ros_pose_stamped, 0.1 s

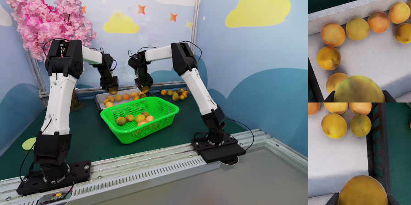R 476 -102 137, 47 -19 -86, 12 -95 27, 51. L 502 105 138, 49 -19 -85, -18 -98 12, 54. Camera -402 90 432, 88 -26 -40, -28 -96 0
right_pose: {position: {x: 0.4756, y: -0.1016, z: 0.1367}, orientation: {x: 0.960, y: 0.091, z: 0.236, w: 0.120}}
right_gripper: {position: 0.0515}
left_pose: {position: {x: 0.5020, y: 0.1050, z: 0.1378}, orientation: {x: 0.960, y: -0.070, z: 0.259, w: 0.082}}
left_gripper: {position: 0.0542}

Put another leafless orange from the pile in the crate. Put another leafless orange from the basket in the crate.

right_pose: {position: {x: 0.4756, y: -0.1015, z: 0.1367}, orientation: {x: 0.960, y: 0.091, z: 0.236, w: 0.120}}
right_gripper: {position: 0.0462}
left_pose: {position: {x: 0.5114, y: 0.1016, z: 0.1276}, orientation: {x: 0.961, y: -0.072, z: 0.254, w: 0.079}}
left_gripper: {position: 0.0486}
